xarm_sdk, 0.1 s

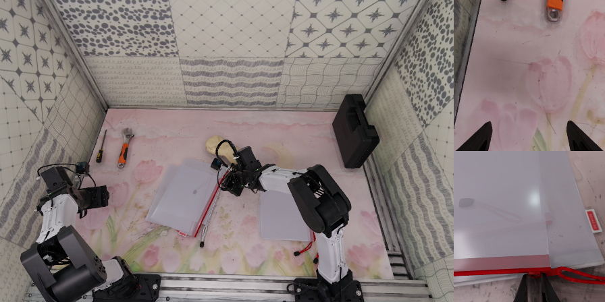R 360 16 19, 26 58 -77, 92 -39 1, 11. L 259 451 91, 48 7 -87, 17 -99 1, 74. Camera -122 -17 946, 56 3 -83, 3 -100 -1
right.set_servo_cartesian([360.2, 16.4, 18.8, 179.3, -39.5, 67.5])
right.set_gripper_position(102)
left.set_servo_cartesian([259.3, 451.0, 90.6, 179.1, -29.1, 10.3])
left.set_gripper_position(668)

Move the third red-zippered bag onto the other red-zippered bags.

right.set_servo_cartesian([357.3, 15.4, 18.7, 180.2, -38.6, 67.1])
right.set_gripper_position(44)
left.set_servo_cartesian([259.3, 450.7, 90.6, 179.1, -29.1, 10.3])
left.set_gripper_position(667)
